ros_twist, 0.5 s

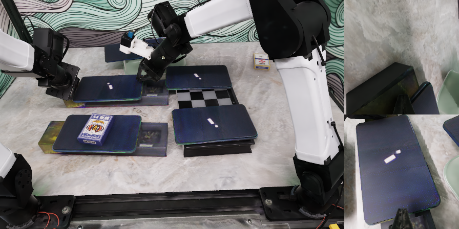R 378 77 86, 18 66 -73, 96 -27 -1, 0. L 387 292 54, 65 6 -76, 73 -34 60, 0. Camera -218 -13 508, 71 -1 -70, -3 -100 -2

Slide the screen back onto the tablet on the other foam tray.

right_twist: {linear: {x: 0.000, y: 0.000, z: 0.000}, angular: {x: 0.00, y: 0.00, z: 0.00}}
right_gripper: {position: 0.000}
left_twist: {linear: {x: 0.000, y: 0.001, z: 0.000}, angular: {x: 0.00, y: 0.00, z: 0.01}}
left_gripper: {position: 0.000}
